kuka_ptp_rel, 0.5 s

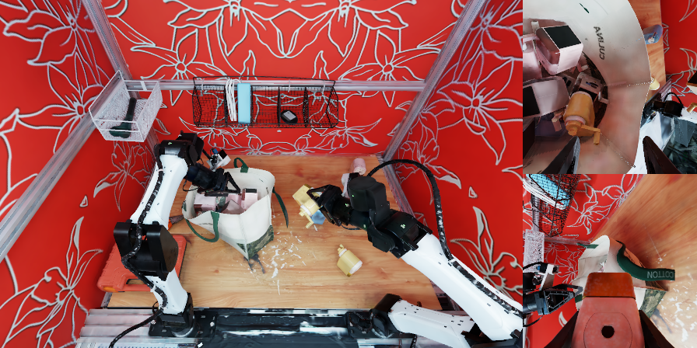R joints 37 62 63 -31 -1 71, 273 -91 303, 68 55 -48, -16 -54 -83, 48. L joints -3 101 104 -87 42 8, 326 164 259, 4 -68 -73, -26 -71 65, 57. Camera -135 67 880, 65 0 -76, 0 -100 0

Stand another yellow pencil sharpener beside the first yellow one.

R: PTP_REL {A1 -12.05, A2 2.34, A3 3.19, A4 -12.05, A5 -2.18, A6 -9.75}
R: GRIP(5.0)
L: PTP_REL {A1 -2.98, A2 1.97, A3 -0.77, A4 -0.23, A5 -8.66, A6 -0.12}
L: GRIP(56.7)
